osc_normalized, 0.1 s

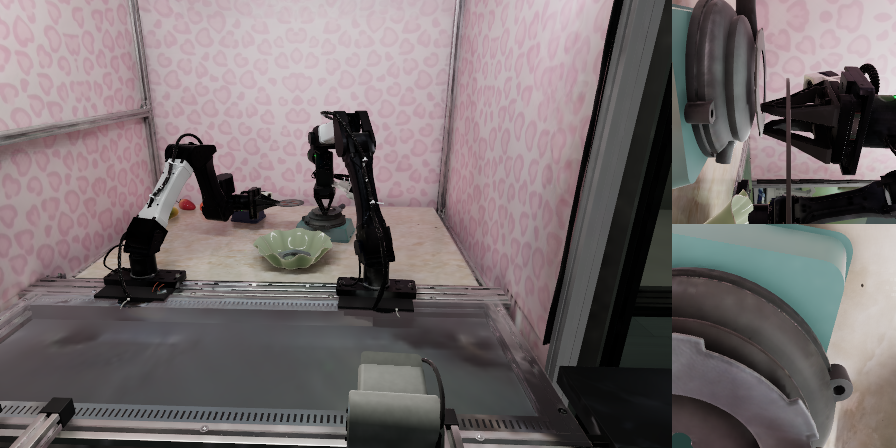R 374 -134 101, 1 -1 -100, -100 -3 -1, 20. L 410 39 111, -3 -100 2, 3 2 100, 2. Camera -998 -292 536, 94 8 -33, 9 -100 0

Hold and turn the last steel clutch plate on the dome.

[0.000, 0.000, 0.000, 0.000, 0.000, 0.000, 0.81, 0.000, 0.000, 0.000, 0.000, 0.000, 0.000, 1.00]
